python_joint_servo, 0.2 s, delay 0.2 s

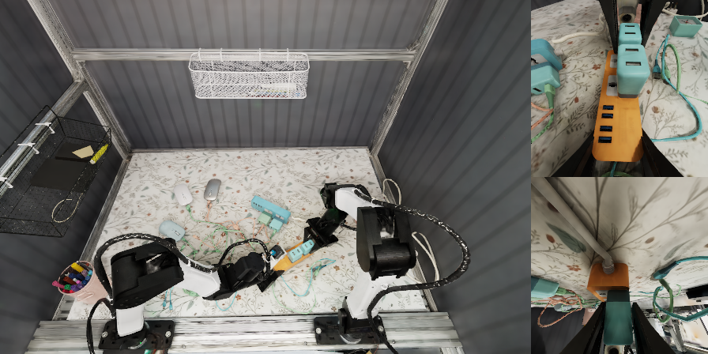R joints 3 102 62 -64 -26 61, 241 -214 57, -25 43 -86, -87 -50 0, 35. L joints -68 111 41 34 -8 -6, 189 -103 19, 43 -69 -58, -85 -52 0, 48. Camera -124 -63 885, 63 -1 -78, -2 -100 0
right.servo_j([0.054, 1.776, 1.081, -1.113, -0.456, 1.056])
right.gripper.move(0.035)
left.servo_j([-1.180, 1.941, 0.719, 0.601, -0.138, -0.097])
left.gripper.move(0.048)

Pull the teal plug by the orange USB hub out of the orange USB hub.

right.servo_j([0.061, 1.767, 1.082, -1.114, -0.451, 1.068])
right.gripper.move(0.000)
left.gripper.move(0.005)
